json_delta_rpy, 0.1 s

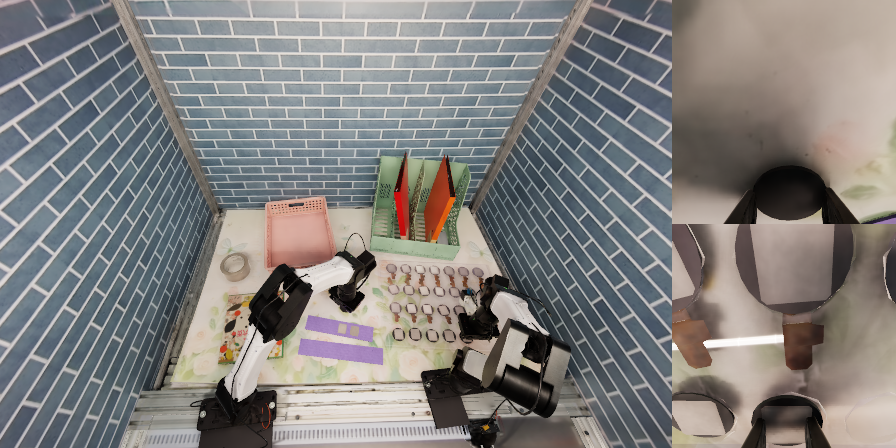R 116 -386 24, -2 1 -100, -15 -99 0, 24. L 260 -17 15, -1 2 -100, -71 -71 0, 39. Camera -139 68 891, 66 -8 -75, -11 -99 1

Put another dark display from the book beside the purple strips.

{"right": {"position": {"x": -0.4, "y": 0.1, "z": 0.1}, "grip": 0.20}, "left": {"position": {"x": 0.4, "y": 1.5, "z": -0.4}, "rotation": {"roll": -0.1, "pitch": -0.4, "yaw": 0.1}, "grip": 0.38}}
